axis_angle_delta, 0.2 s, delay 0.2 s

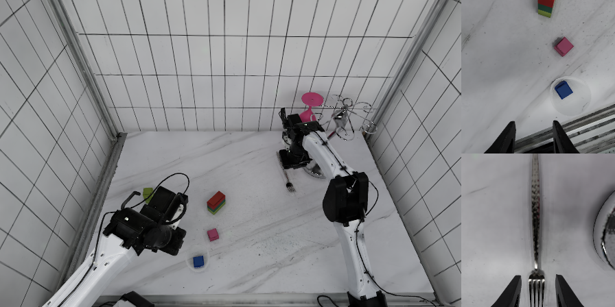R 513 -177 66, 18 2 -98, 15 -99 1, 37. L 182 215 165, 31 -11 -94, -38 -93 -1, 36. Camera -130 60 897, 65 -1 -76, 0 -100 1

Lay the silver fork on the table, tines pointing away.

right position: -1.1 0.2 -0.9; rotation: -0.16 0.93 0.32 3.6; gripper: 3.6
left position: 0.4 -0.1 0.6; rotation: -0.45 -0.87 -0.20 2.3; gripper: 3.6
